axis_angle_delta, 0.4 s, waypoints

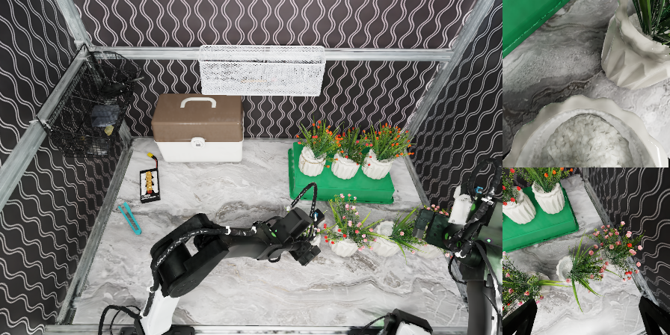R 200 -386 279, 65 -26 -71, -37 -93 0, 99. L 279 -111 42, 38 -56 -74, -83 -56 0, 92. Camera -129 61 894, 63 0 -77, 1 -100 1

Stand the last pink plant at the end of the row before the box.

right position: 0.0 0.0 0.0; rotation: 0.37 0.92 -0.14 0.1; gripper: 10.0
left position: 0.3 0.1 -0.2; rotation: -0.67 -0.67 0.34 1.5; gripper: 8.5
